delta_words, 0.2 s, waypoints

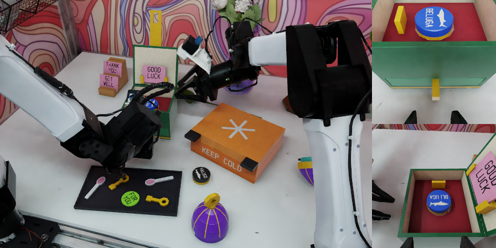R -12 433 662, -89 44 14, 15 0 99, 44. L -111 518 579, 12 53 84, 99 0 -14, 29. Camera 566, 0 64 77, 100 0 0

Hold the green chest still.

R right 0 tipaway 0 open 1 L right 0 tipaway 0 close 1
